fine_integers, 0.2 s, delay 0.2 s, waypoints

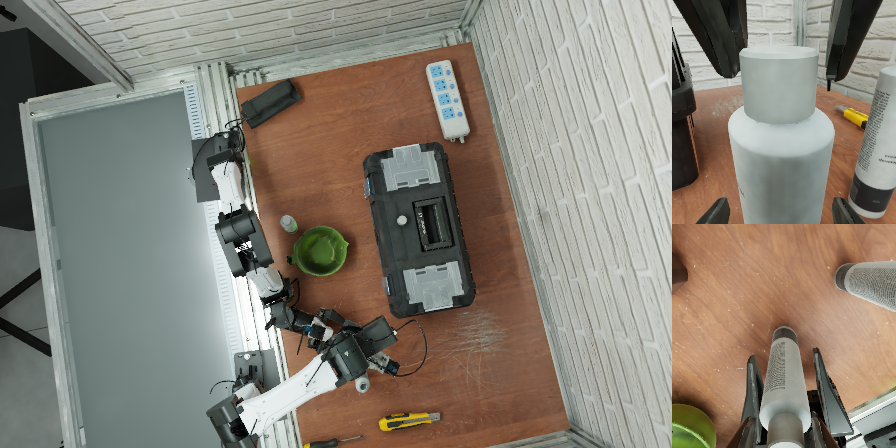R 272 -197 164, 5 -2 -100, -55 -83 -1, 33. L 263 -192 74, 91 -42 0, -42 -91 0, 61. Camera 260 -65 1332, 1 13 -99, 99 -12 -1
27201,-19696,16377,29990,-9024,919,3269,26341,-19208,7357,19814,-4377,19823,6094

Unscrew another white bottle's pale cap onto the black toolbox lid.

26601,-19160,16038,30230,-8686,-98,3294,26493,-19326,7193,19898,-4473,19744,6044
